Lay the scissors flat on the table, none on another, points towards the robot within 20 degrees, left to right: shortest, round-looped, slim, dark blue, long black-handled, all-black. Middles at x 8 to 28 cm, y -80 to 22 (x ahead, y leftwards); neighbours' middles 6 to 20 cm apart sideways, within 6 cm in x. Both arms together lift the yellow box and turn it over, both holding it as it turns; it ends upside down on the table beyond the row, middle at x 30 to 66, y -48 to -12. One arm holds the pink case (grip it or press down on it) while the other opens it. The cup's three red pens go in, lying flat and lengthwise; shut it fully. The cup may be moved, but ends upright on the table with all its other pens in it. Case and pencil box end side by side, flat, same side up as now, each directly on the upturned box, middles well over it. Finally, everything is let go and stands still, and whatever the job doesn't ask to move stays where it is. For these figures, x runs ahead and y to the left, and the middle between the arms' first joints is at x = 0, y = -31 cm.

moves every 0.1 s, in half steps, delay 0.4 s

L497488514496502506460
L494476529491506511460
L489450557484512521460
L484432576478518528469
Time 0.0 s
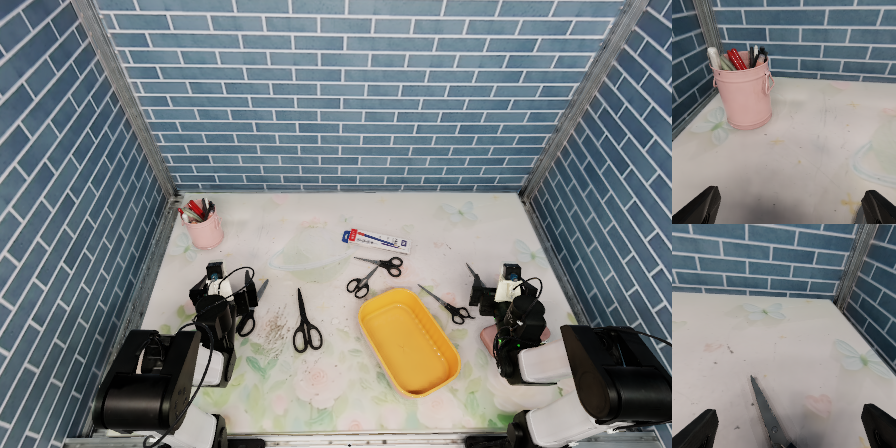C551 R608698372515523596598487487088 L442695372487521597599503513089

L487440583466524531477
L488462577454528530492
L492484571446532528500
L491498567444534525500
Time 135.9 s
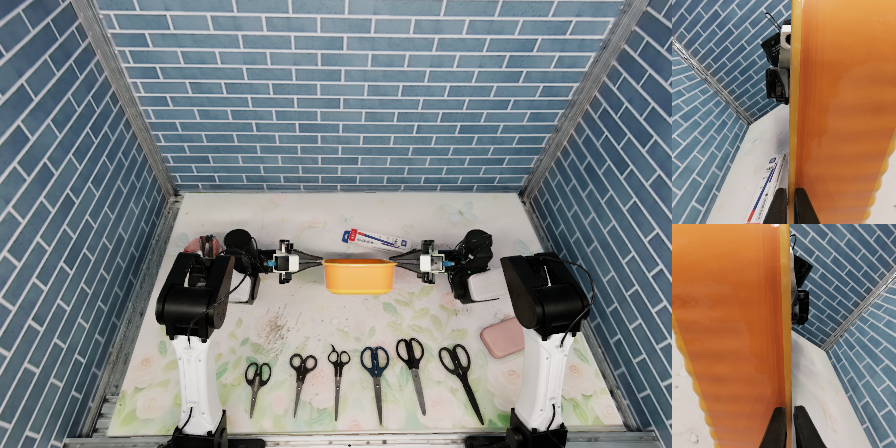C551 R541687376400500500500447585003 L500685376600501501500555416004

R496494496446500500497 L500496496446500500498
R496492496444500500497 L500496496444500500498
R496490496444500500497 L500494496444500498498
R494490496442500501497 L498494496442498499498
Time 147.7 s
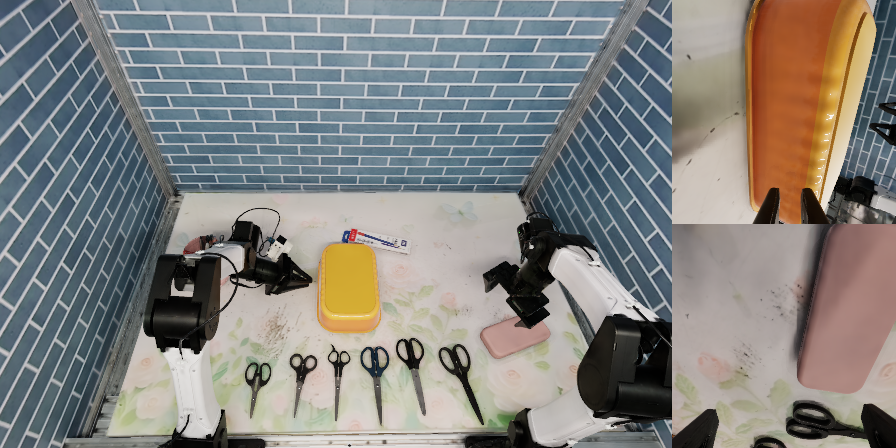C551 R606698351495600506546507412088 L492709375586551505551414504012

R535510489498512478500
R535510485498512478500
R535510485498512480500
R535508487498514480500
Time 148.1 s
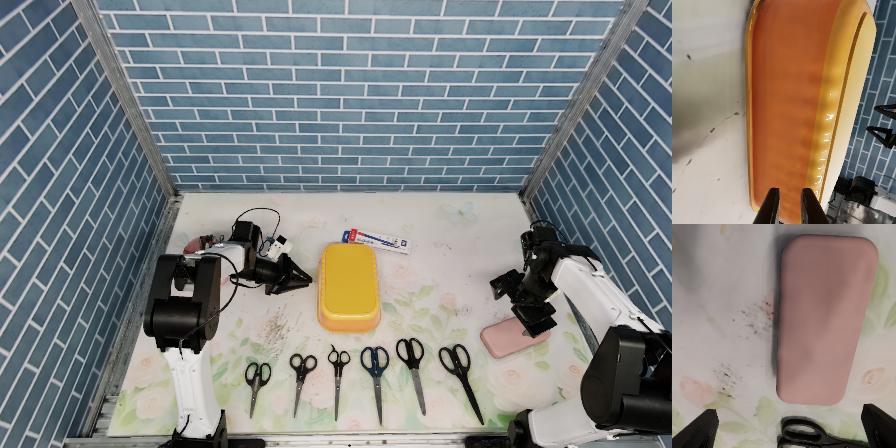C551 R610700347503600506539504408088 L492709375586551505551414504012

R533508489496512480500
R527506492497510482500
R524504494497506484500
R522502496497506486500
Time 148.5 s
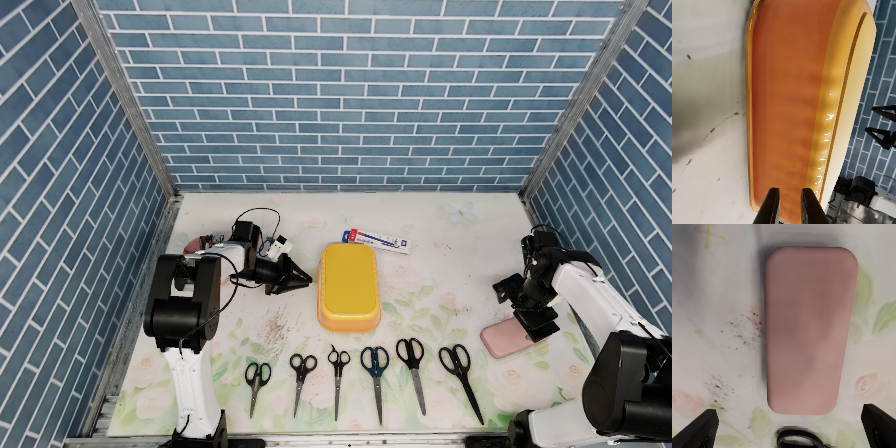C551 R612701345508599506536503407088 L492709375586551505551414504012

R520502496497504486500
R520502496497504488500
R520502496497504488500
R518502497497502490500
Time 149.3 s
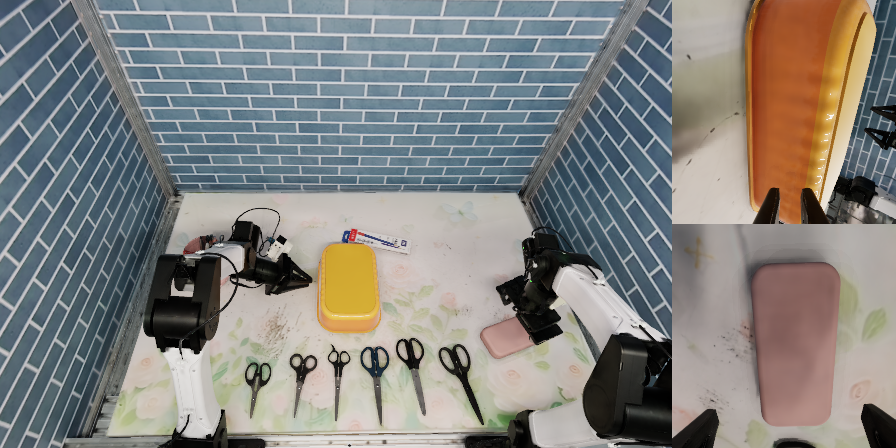C551 R615701344514599506532501405088 L492709375586551505551414504012

hold
hold
hold
hold
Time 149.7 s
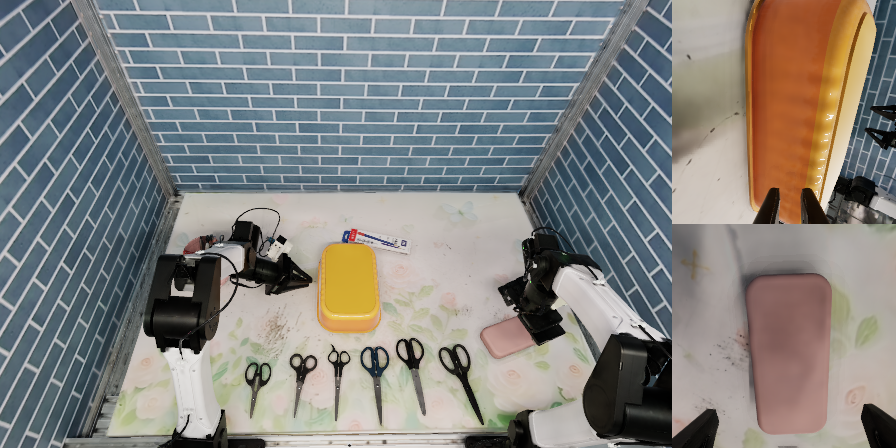C551 R616701344517598505531500405088 L492709375586551505551414504012

hold
R502522500
R504542500
R506560498
R508560503
R507538511
R503530516506498502500
R499526516506496502500
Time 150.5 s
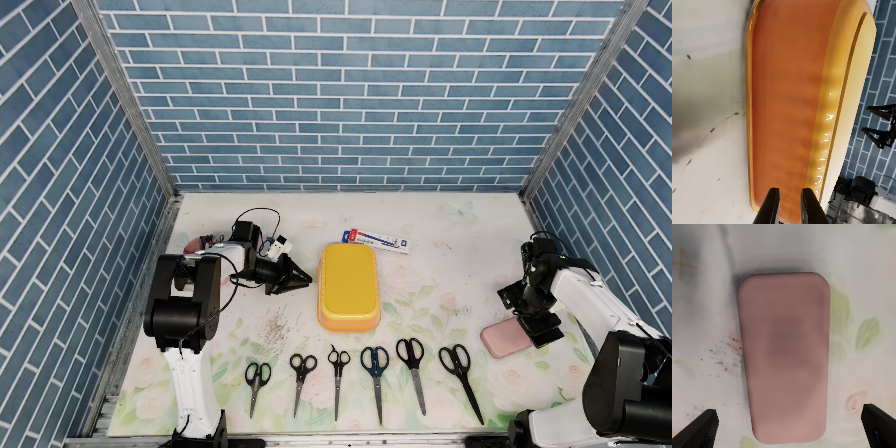C551 R617705343517599503531498405088 L492709375586551505551414504012

R499530510
R497522508
R497516508
R497514510
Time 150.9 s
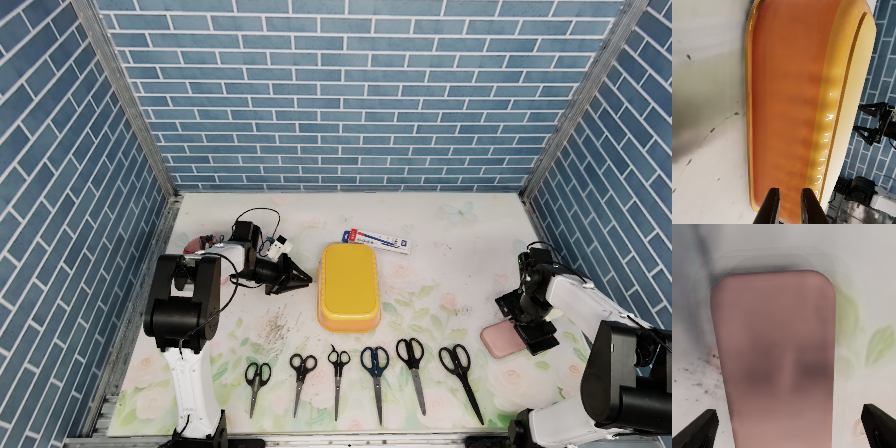C551 R618713342517599503530498404088 L492709375586551505551414504012

R496518506
R496522504
R496520504
R496516504
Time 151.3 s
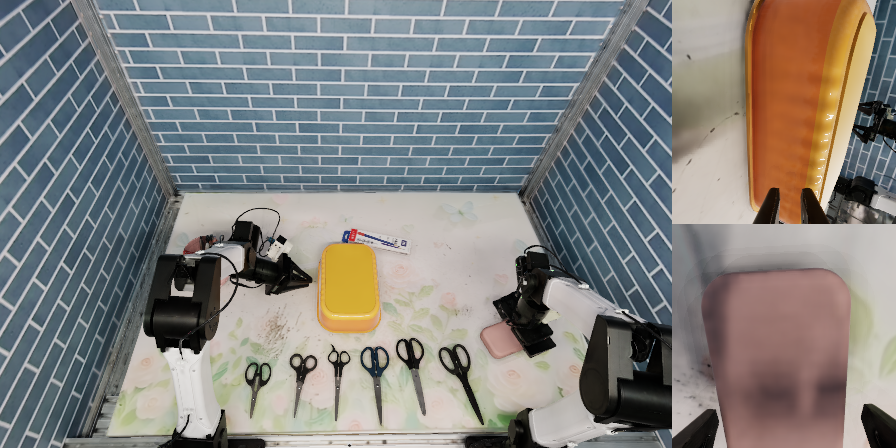C551 R618716343517598504530499405088 L492709375586551505551414504012

R496510504
R496504504
R496502504
R496502502
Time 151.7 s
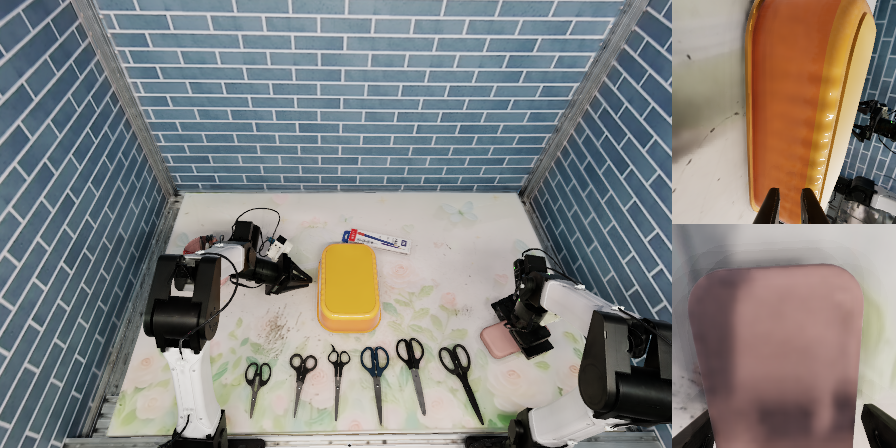C551 R618719343517598504530498405088 L492709375586551505551414504012

R496502502500498502495
R494502502498498502495
R496502500498498502490
R496500500500498502490
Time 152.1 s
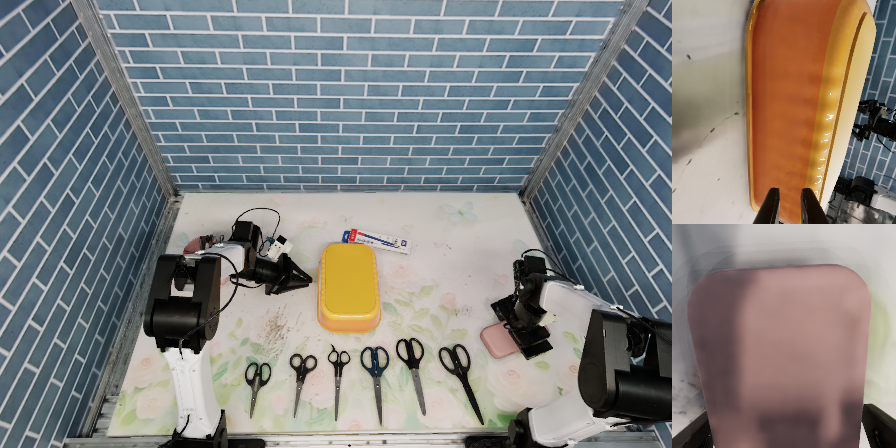C551 R618720343517598504530499405088 L492709375586551505551414504012

R498498502500500502490
R498496502502500500490
R498496502502500500490
R500496502500500500490
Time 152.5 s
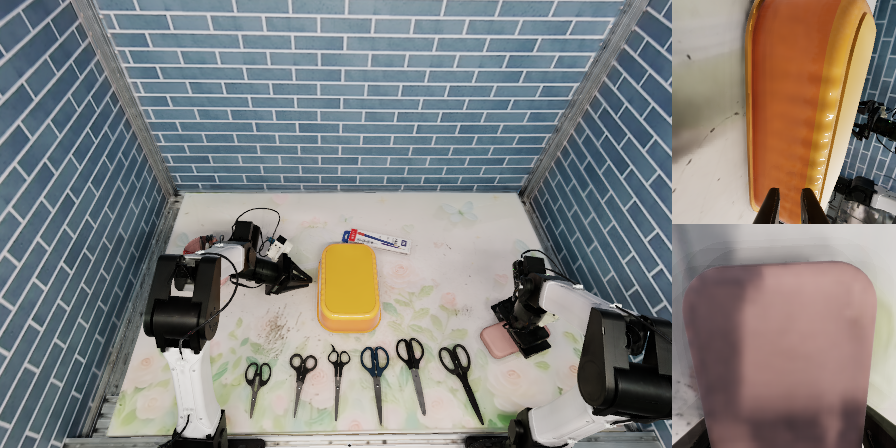C551 R618720343516599504531498405075 L492709375586551505551414504012

R502496502500500500495
R502496502502500500495
R500496502500500500495
R500496502500500500505
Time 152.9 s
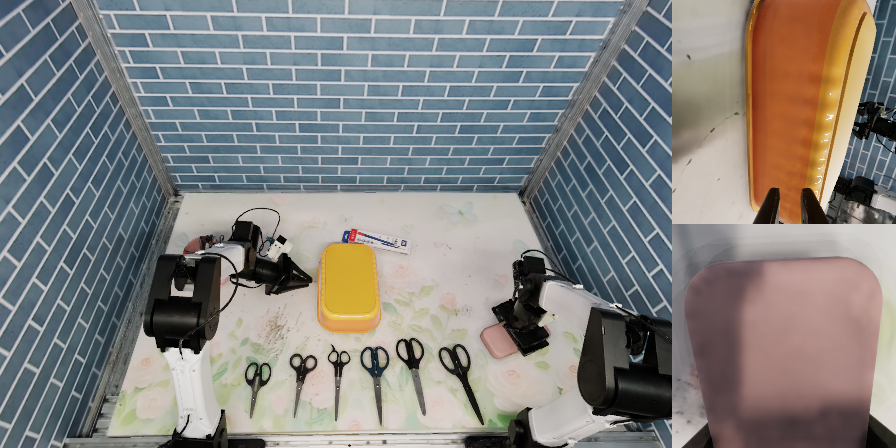C551 R618720343516599504531499405070 L492709375586551505551414504012

hold
hold
hold
hold
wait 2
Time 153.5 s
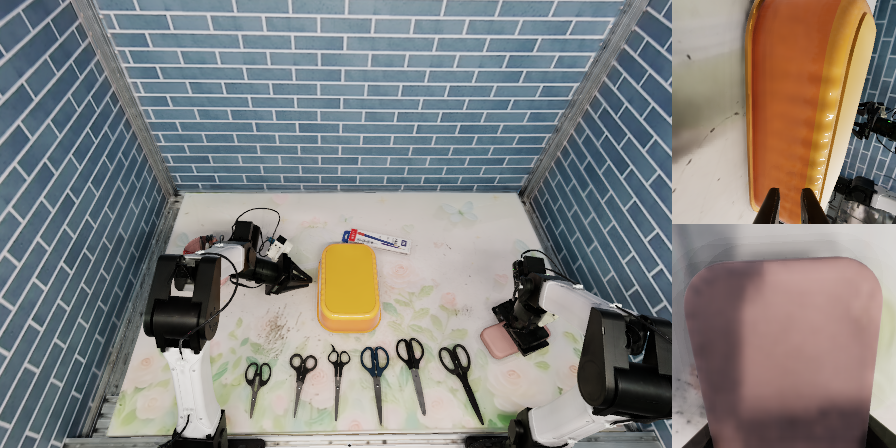C551 R618720343516599504531499405070 L492709375586551505551414504012

hold
hold
R500470500 L494494496500498504500
R500440500 L487486491503496508500
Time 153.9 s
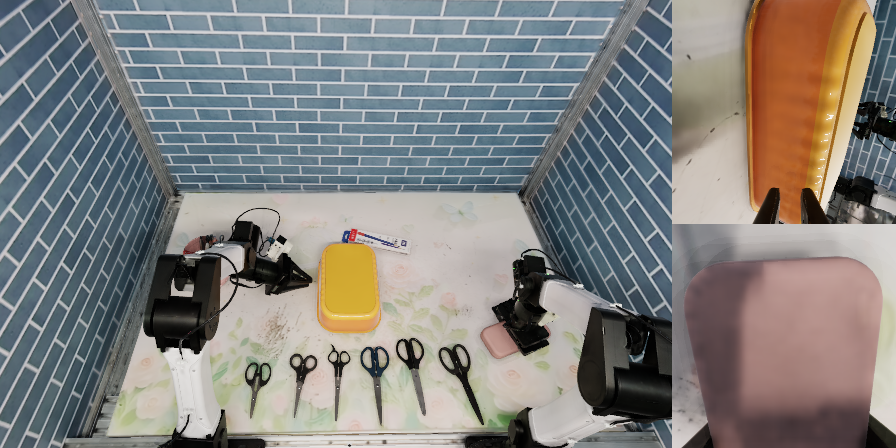C551 R618720343516599504531499405070 L492709375586551505551414504012

R500440500 L487486489503496508500
R492450499500492500500 L476478482503492514500
R481472489494482500500 L466474477504488520500
R469474490490470503500 L451464464504482526500
R458466499490458503500 L443454460507478532500
R464468505494464502500 L453468470502480526500
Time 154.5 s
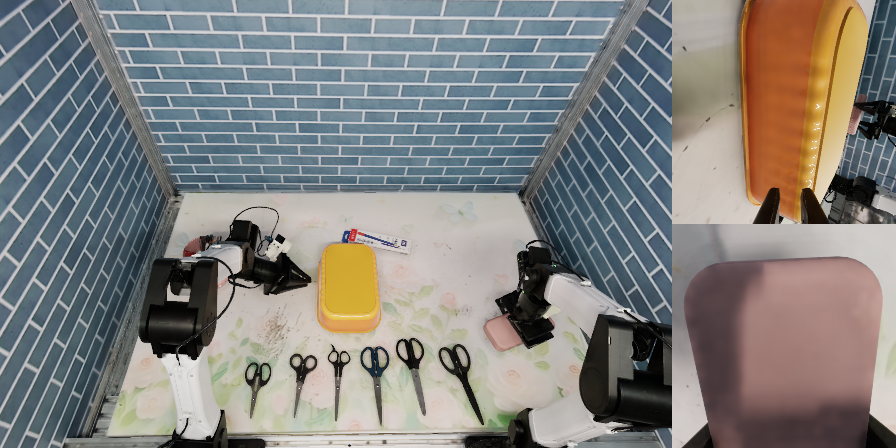C551 R618713345516599506531501405070 L491706374585552507552415503012

R464468505494462502500 L451472468500480528500
R462470499492460503500 L447478464496478530500
R464472499494464502500 L451484464494480529500
R460472503494462502500 L447472462498478530500
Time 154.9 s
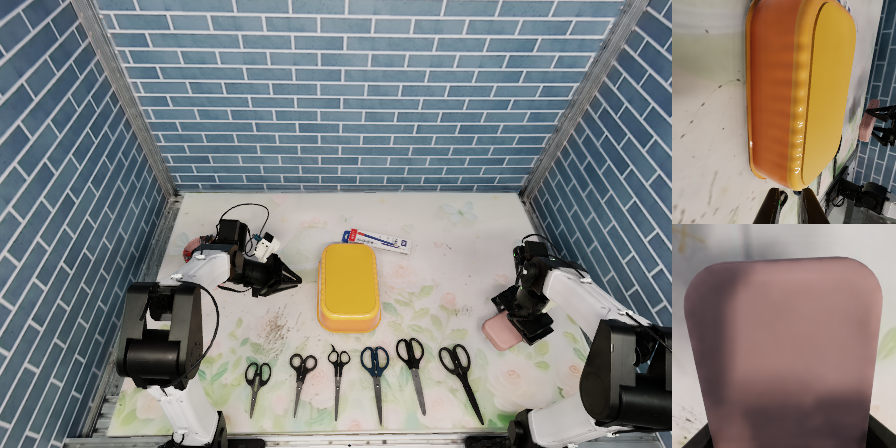C551 R614708345514599504544497410070 L485697368578560517561421501012

R458472501492460505500 L445472460499476532500
R462474501494464504500 L447480462496478528500
R460478503494460504500 L445476460498478528500
R456482502492458503500 L441474459496476530500
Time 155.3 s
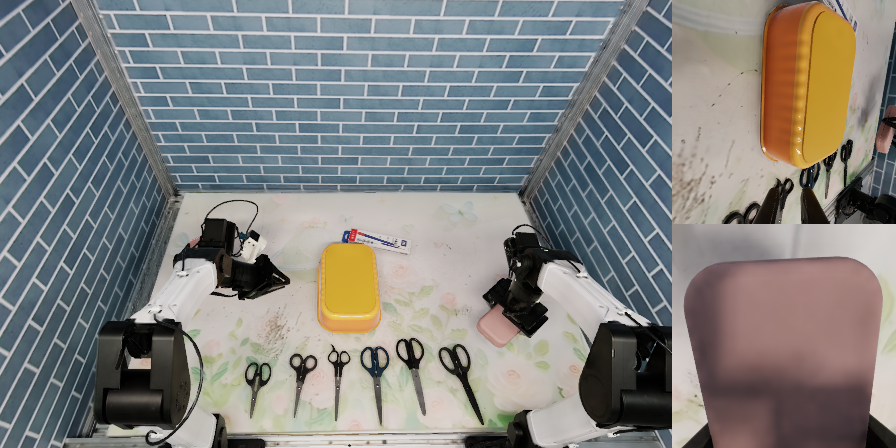C551 R609704347513599504559496420070 L478690363568568526570429503012

R460484501492462503500 L447478464496478528500
R454484506492458503500 L449474468498478526500
R450486504490454503500 L450472474500478526500
R440486507490448505500 L461480485500482520500
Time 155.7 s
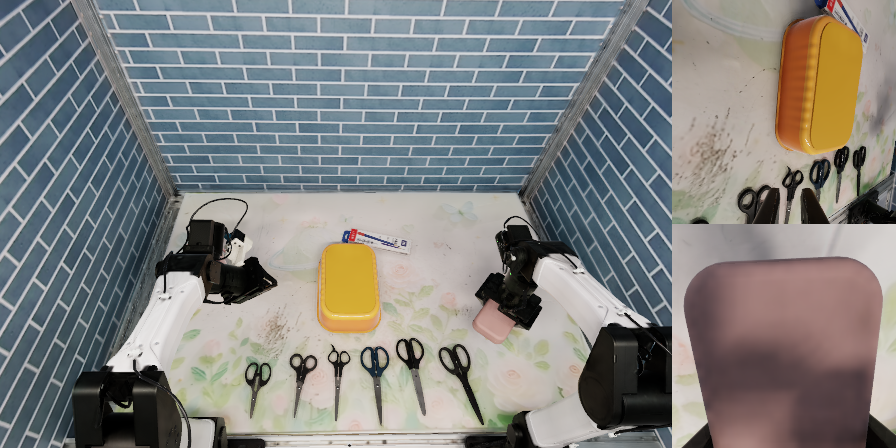C551 R603699348510599505573496432070 L471683357557575534578438507012

R435484509490444505500 L474486496499488514500
R437488509490444505500 L482496505497492508500
R434490507490444505500 L487500509498494506500
R434494507490444505500 L489498511498494504500
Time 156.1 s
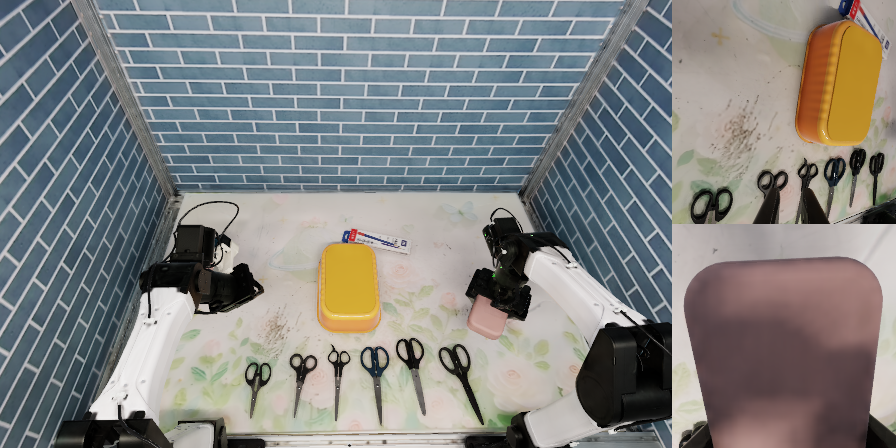C551 R596695350508600506586496450070 L465678351545581539584447513012

R434494507490442505500 L491498513500494504500
R435496509492442505500 L493498513
R433496509492442505500 L495500508
R436500507494446504500 L496500506
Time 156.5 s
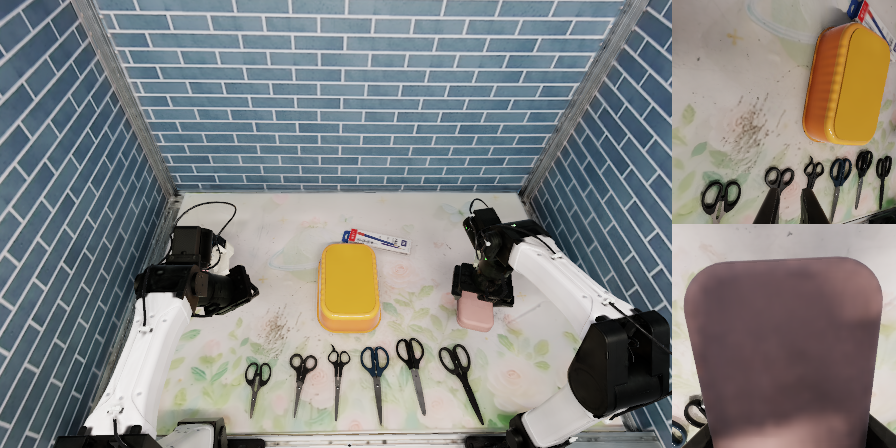C551 R585692354504600505598497479070 L464677349541582540586451515012

R442502505494452504500 L498498504
R454504502494458504500 L500498504
R470504500494472502500 L500498504
R472506502496476502500
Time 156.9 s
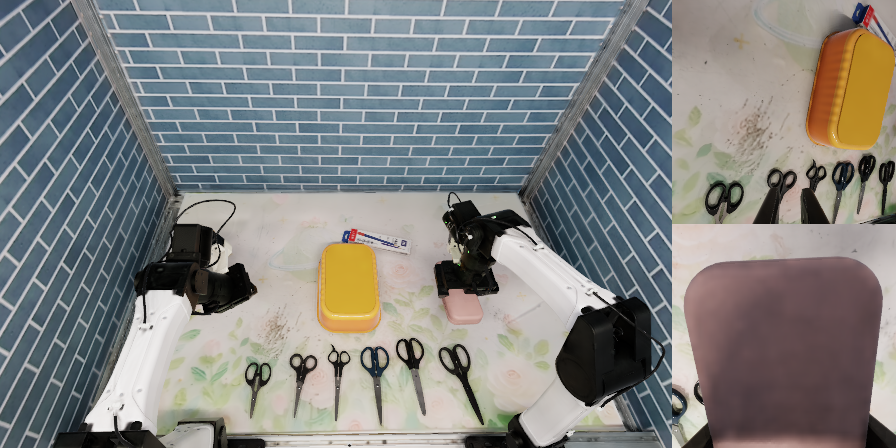C551 R576690356502600505600498504070 L463677350539583540586452516012

R474506500496478502500
R472508500496478502500
R472508500496480504500
R472508502496482504500
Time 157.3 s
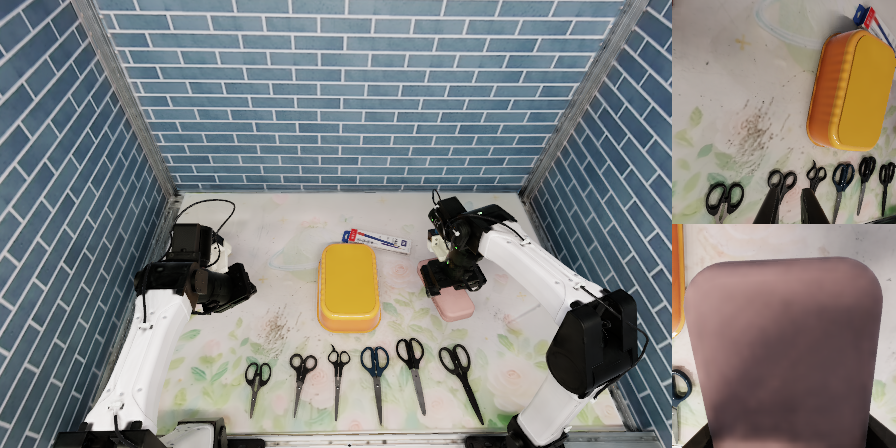C551 R570689357500600504597499523070 L462677350538583540586452517012

R472506502496482504500
R472506502496484502500
R478508500496488502500
R486510497494492502500
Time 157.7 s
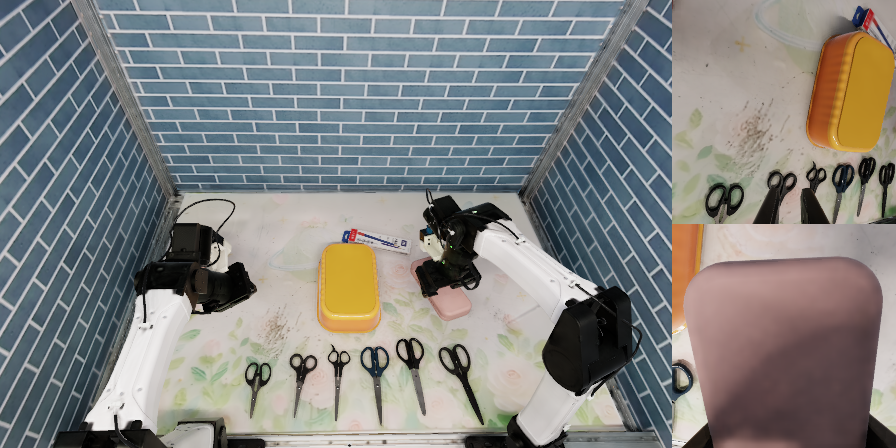C551 R568689358499600504595500531070 L462677351538583541586452517012

R490510495494494502500
R492510497496496502500
R492508497
R492508499
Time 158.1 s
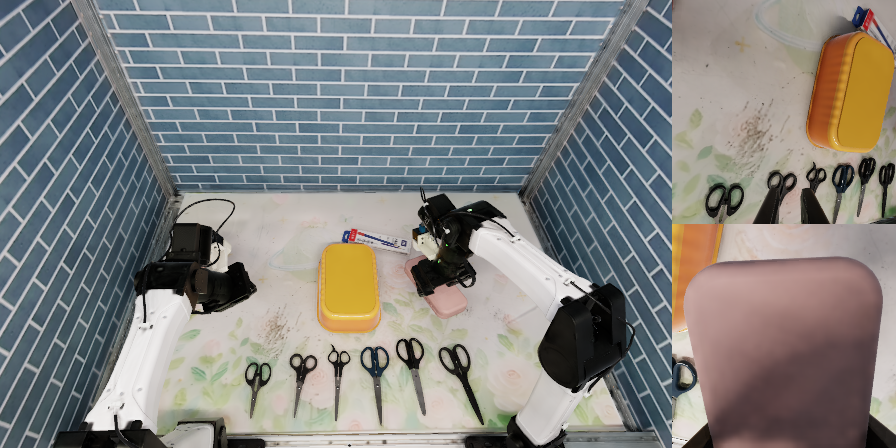C551 R565688359498600504593500537070 L462677351538583541586452517012

R492508499
R494508498
R494504498
R496502500
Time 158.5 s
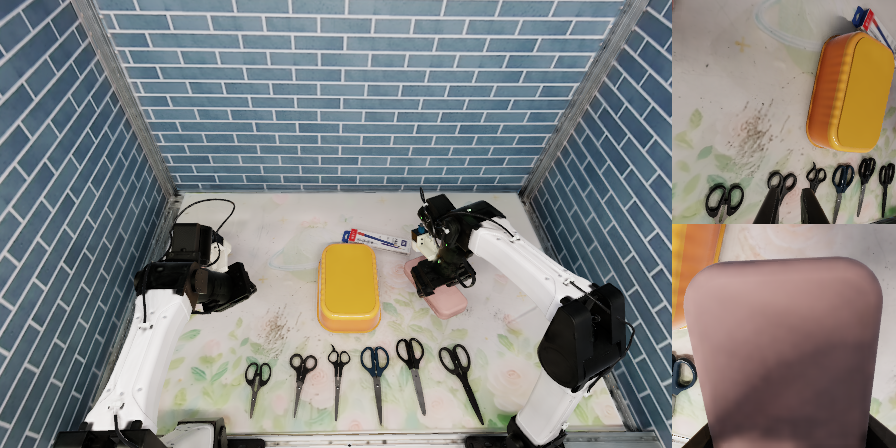C551 R565689358497600503592501539070 L462677351538583541586452517012

hold
hold
hold
R481500508500484500500
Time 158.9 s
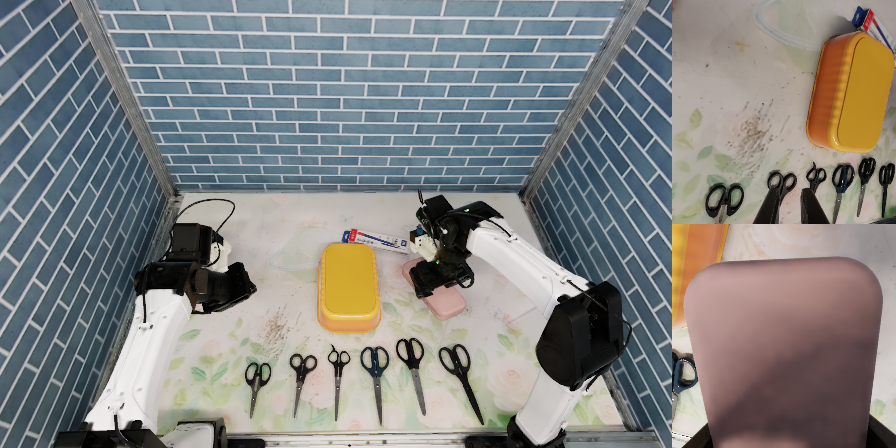C551 R564689358497600502592502539070 L462677351538583541586452517012

R459500511500468502500
R441498515502454504500
R435494515502448506500
R437494515502446506500
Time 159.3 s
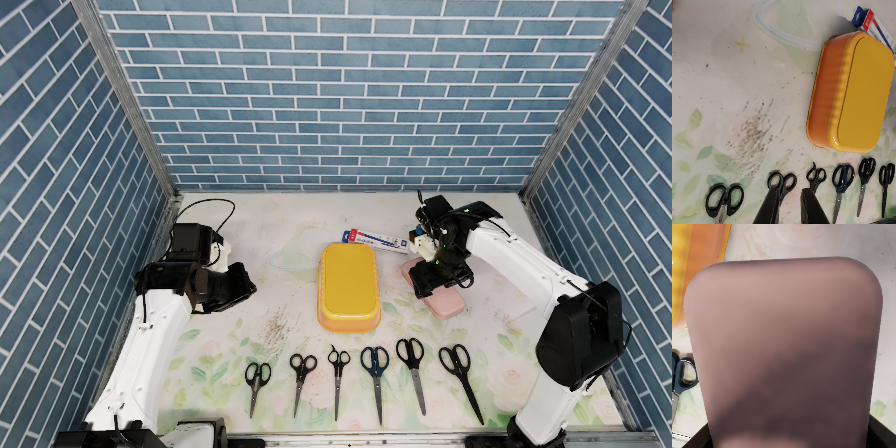C551 R564689358497600502592502540070 L462677351538583541586452517012

R439494515502444506500
R441500511502444506500
R443502509502442504500
R443504509502442504500
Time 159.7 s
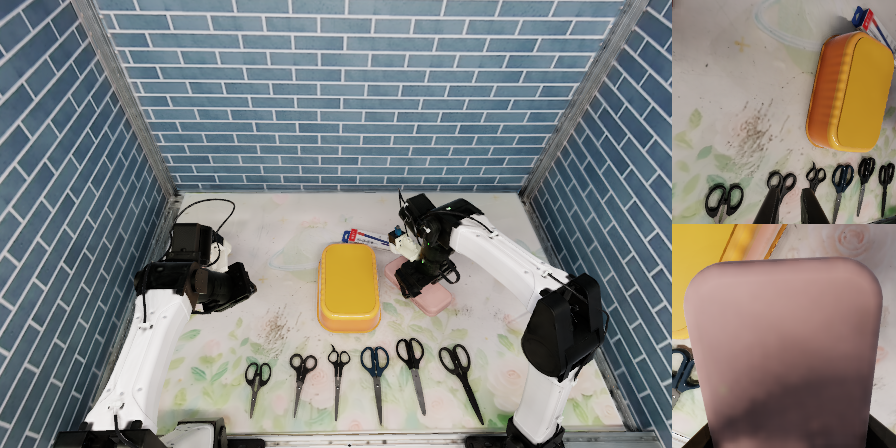C551 R554690361494600502581503559070 L462677351538583541586452517012

R441506511502442506500
R441508511502442506500
R441510509504442506500
R441514509504442506500
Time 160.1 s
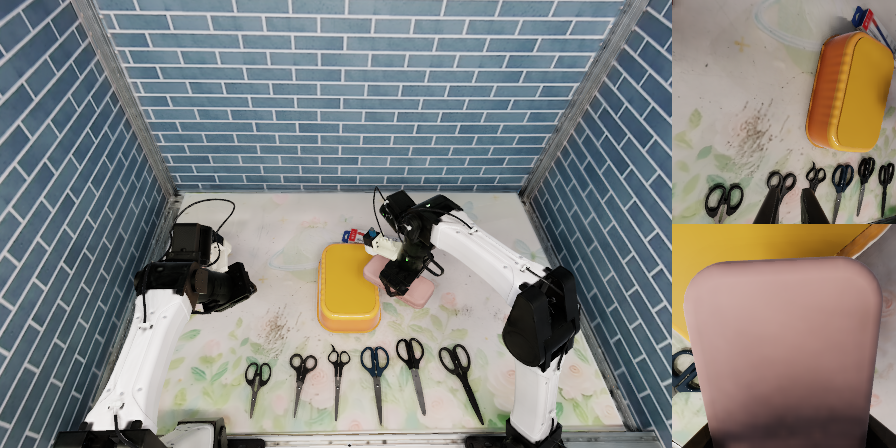C551 R544691364491600502561504579070 L462677351539583541586452517012

R443516509504444506500
R460510507502460506500
R468508507502466504500
R472506504504468504500
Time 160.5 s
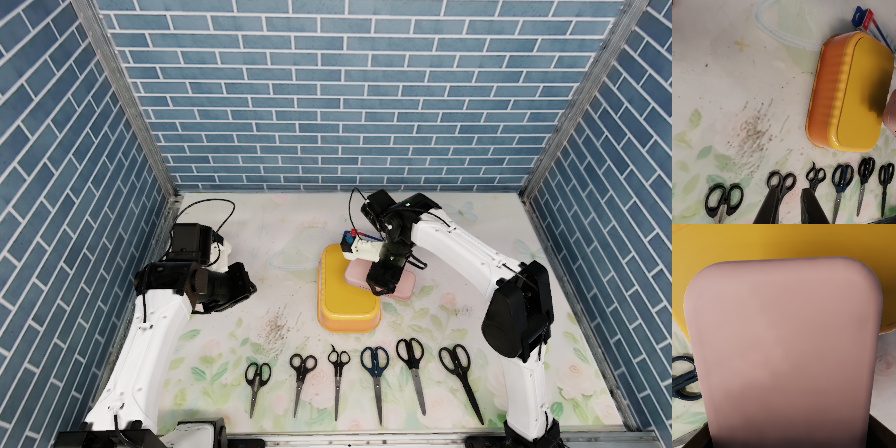C551 R533694367488599502533503594070 L462677351539583541586452517012

R476512504502476504500
R484520499500484504500
R492522501500492504500
R496524500
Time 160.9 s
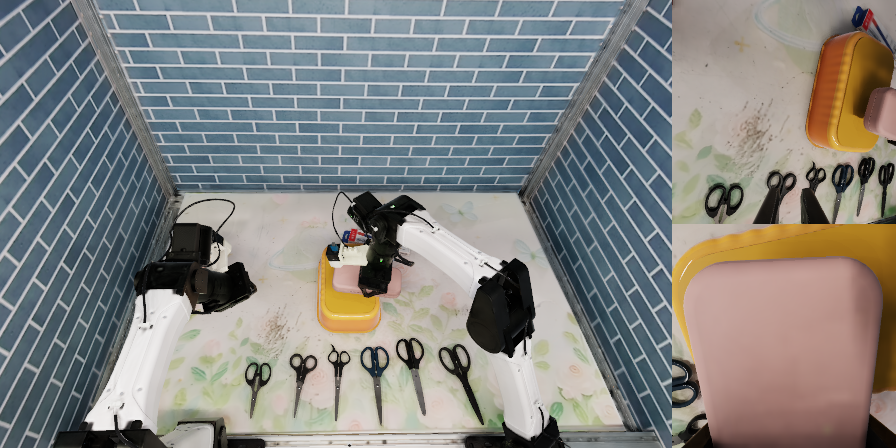C551 R528696368486599501516501599070 L462677351539583541586452517012

R500524498
R498514498
R498512498
R498510500
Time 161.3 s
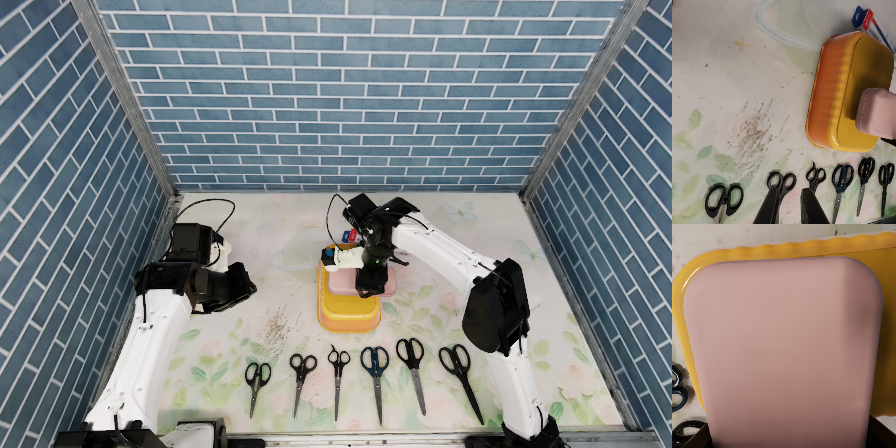C551 R525699369485599501508500600070 L462677351539583541586452517012

R500510498
R500506496
R500502496
R500500496498500502519
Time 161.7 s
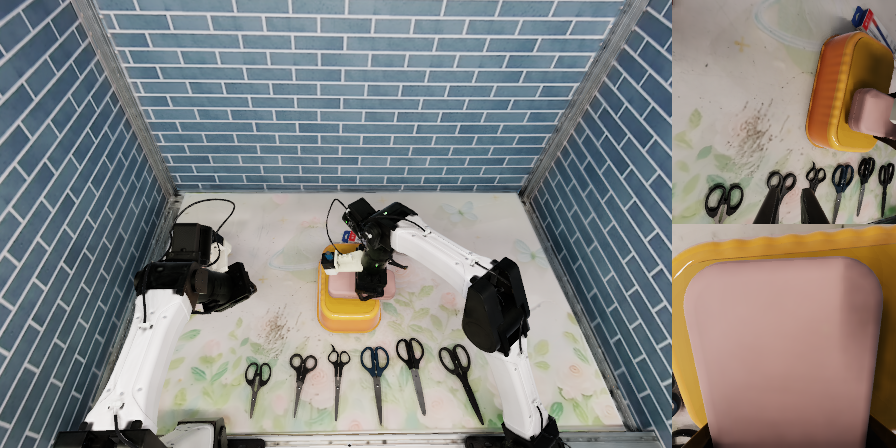C551 R525702369485599501507500600070 L462677351539583541586452517012

R502498496498500502519
R502498496496500500512
R504500494
R504498496
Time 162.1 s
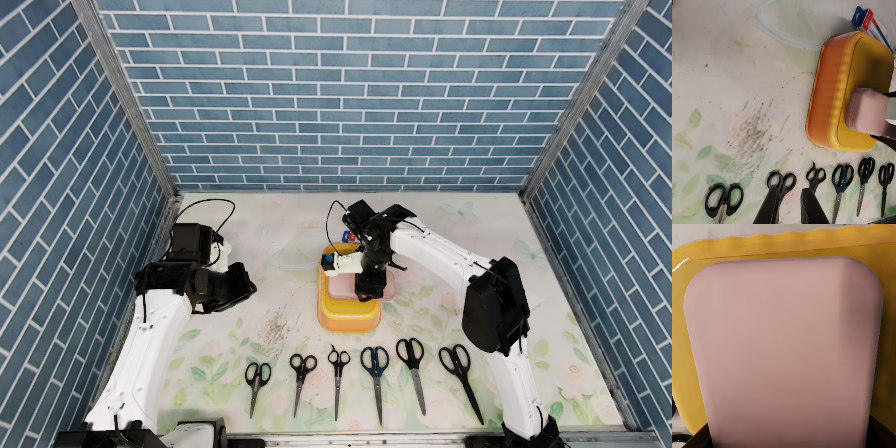C551 R525703369485599501507500600075 L462677351539583541586452517012

R504498496
R504500498
R504498500
hold
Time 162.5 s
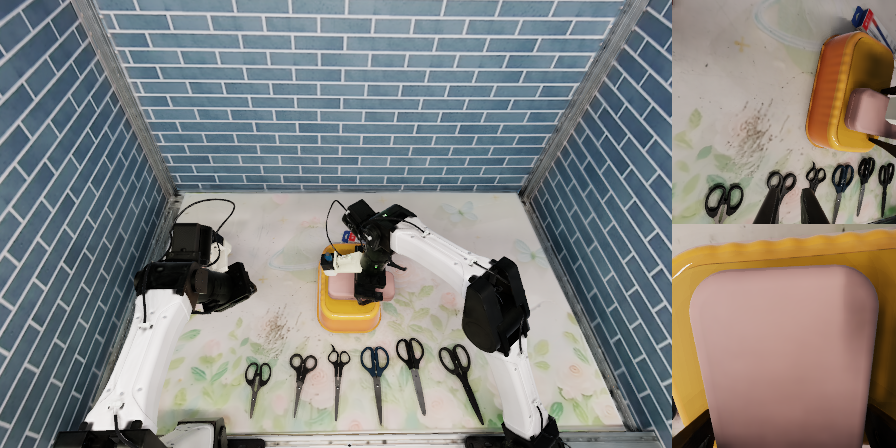C551 R524703369484599501507500600088 L462677351539583541586452517012

hold
hold
hold
hold
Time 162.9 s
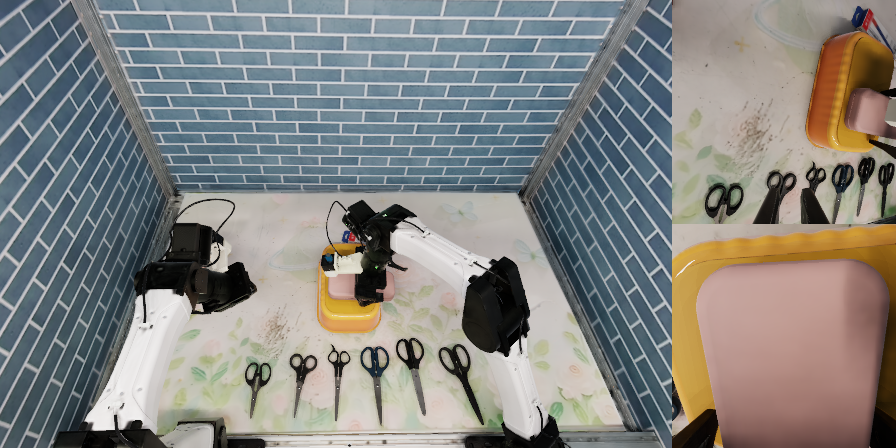C551 R525703368485599499507502600088 L462677351539583541586452517012

hold
hold
hold
hold
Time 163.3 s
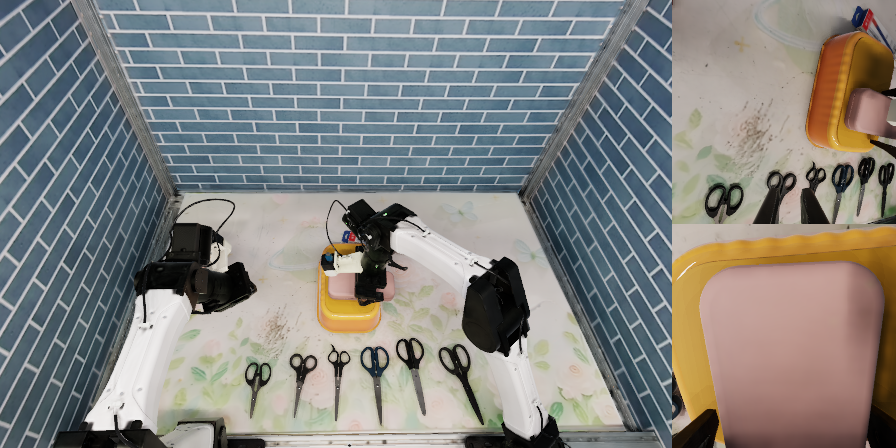C551 R525702368484599500507501600088 L462677351539583541586452517012

R500504500
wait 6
R500478500 L500500500518540521540
R500454500 L500500500535578539540
R500430500 L500500500551610556540
R504418496 L500500498559628565538
R511426489496500506500 L502500498564636569530
R517438483495500512500 L502500498566642573512
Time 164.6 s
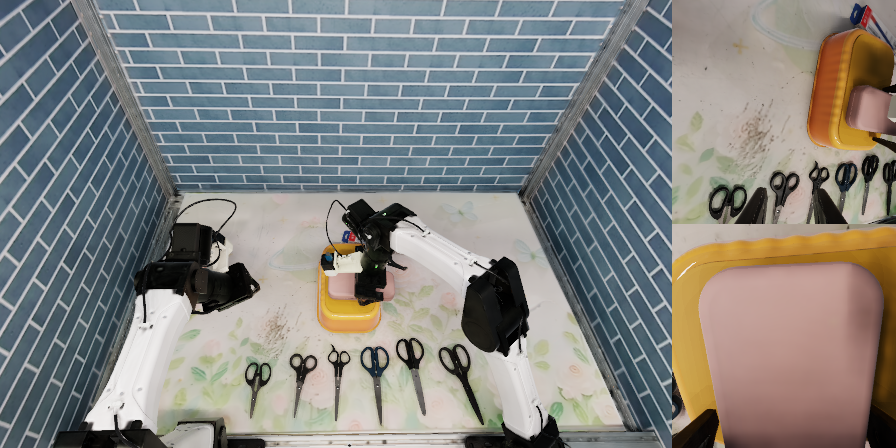C551 R525702368484599500507501600088 L463677351539583541589455508039

R518436478494500523500 L516502503548610550500
R519408482499500534500 L533504507528578530500
R513396485503500536500 L537506509513548513500
R507382485505498542500 L559508515506540502500
